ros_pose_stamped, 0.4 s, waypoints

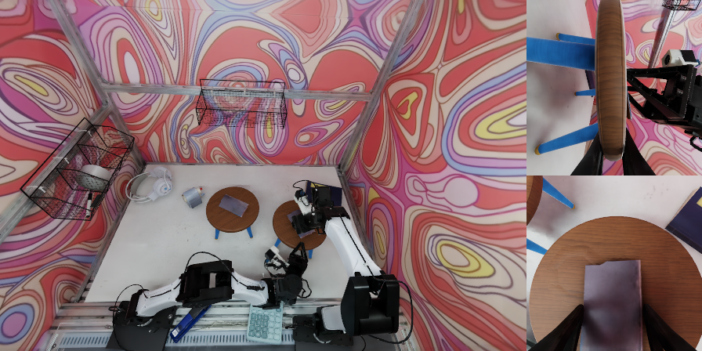R 335 -226 155, 41 25 -88, 47 -88 -3, 67. L 243 -224 126, 96 -27 -1, 0 -4 100, 20. Camera -117 -80 915, 67 2 -74, 7 -100 4
right_pose: {position: {x: 0.3350, y: -0.2263, z: 0.1553}, orientation: {x: -0.941, y: -0.231, z: -0.237, w: 0.075}}
right_gripper: {position: 0.0674}
left_pose: {position: {x: 0.2431, y: -0.2244, z: 0.1264}, orientation: {x: 0.574, y: 0.420, z: 0.434, w: 0.553}}
left_gripper: {position: 0.0202}

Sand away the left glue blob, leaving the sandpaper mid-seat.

right_pose: {position: {x: 0.3462, y: -0.2251, z: 0.1519}, orientation: {x: -0.927, y: -0.243, z: -0.277, w: 0.076}}
right_gripper: {position: 0.0570}
left_pose: {position: {x: 0.2420, y: -0.2244, z: 0.1259}, orientation: {x: 0.571, y: 0.425, z: 0.432, w: 0.554}}
left_gripper: {position: 0.0105}
